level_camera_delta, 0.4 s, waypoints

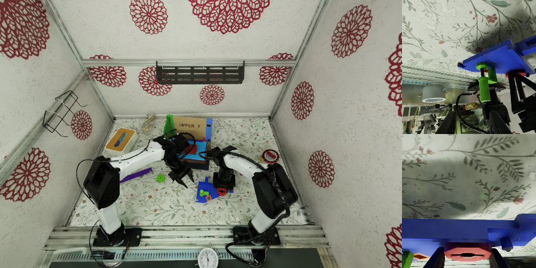R 101 816 321, -3 97 -23, 99 1 -12, 42. L -59 745 328, 48 79 -38, 75 -14 65, 33. Camera 879, 0 77 64, 100 0 0

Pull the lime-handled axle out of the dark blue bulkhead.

R481517489499515505458 L510516500482495496501
